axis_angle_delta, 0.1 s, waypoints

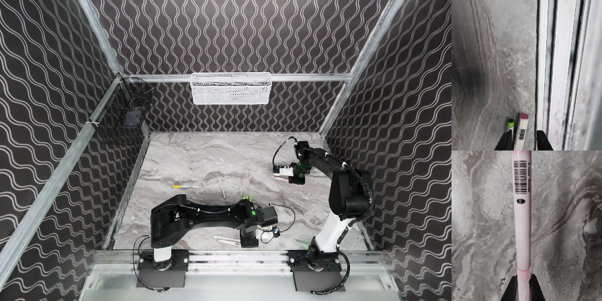R 349 -275 64, 9 10 -99, 97 -21 7, 10. L 66 -42 71, -10 -11 -99, -100 0 10, 24. Camera -135 48 899, 63 1 -77, 0 -100 -1

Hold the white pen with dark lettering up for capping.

right position: -1.6 -3.1 -3.3; rotation: -0.44 0.32 0.84 15.5; gripper: 0.0
left position: -0.7 1.4 -3.6; rotation: 0.43 -0.44 -0.79 13.7; gripper: 2.3
